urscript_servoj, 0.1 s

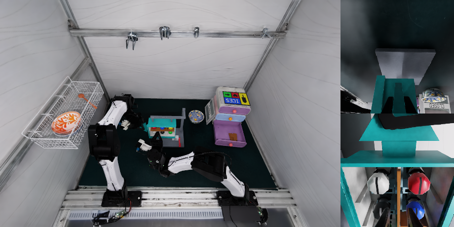R joints 72 131 76 52 73 -87, 309 127 151, 100 -1 -2, 2 -1 100, 23. L joints -3 111 97 -77 25 -91, 363 224 144, -2 -42 -91, 100 -1 -2, 10. Camera -125 64 865, 64 -2 -76, -1 -100 1
servoj([1.2602, 2.2909, 1.3318, 0.9046, 1.2691, -1.5110]) # right
rq_move(189) # right
servoj([-0.0446, 1.9350, 1.6987, -1.3382, 0.4293, -1.5946]) # left
rq_move(226) # left

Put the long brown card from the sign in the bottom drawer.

servoj([1.2483, 2.2794, 1.3376, 0.8691, 1.2603, -1.4951]) # right
rq_move(187) # right
rq_move(255) # left
